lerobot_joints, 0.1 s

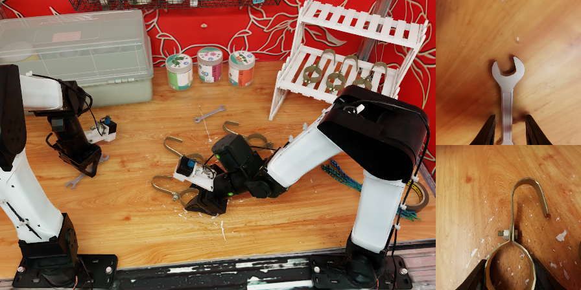R joints 57 102 35 22 -19 -17, 176 53 14, 12 74 -66, 99 -16 0, 50. L joints 5 95 53 -48 0 40, 260 328 13, -2 -1 -100, -57 -82 2, 33. Camera -254 -4 708, 65 -1 -76, 0 -100 1
{"right_j1.pos": 56.9, "right_j2.pos": 101.9, "right_j3.pos": 35.5, "right_j4.pos": 22.1, "right_j5.pos": -18.6, "right_j6.pos": -17.4, "right_grip.pos": 55, "left_j1.pos": 5.5, "left_j2.pos": 95.4, "left_j3.pos": 52.5, "left_j4.pos": -48.0, "left_j5.pos": -0.3, "left_j6.pos": 40.1, "left_grip.pos": 36}

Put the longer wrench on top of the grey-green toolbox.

{"right_j1.pos": 56.8, "right_j2.pos": 100.0, "right_j3.pos": 36.2, "right_j4.pos": 19.5, "right_j5.pos": -18.5, "right_j6.pos": -17.3, "right_grip.pos": 8, "left_j1.pos": 5.5, "left_j2.pos": 95.6, "left_j3.pos": 51.9, "left_j4.pos": -46.3, "left_j5.pos": -0.7, "left_j6.pos": 40.6, "left_grip.pos": 0}
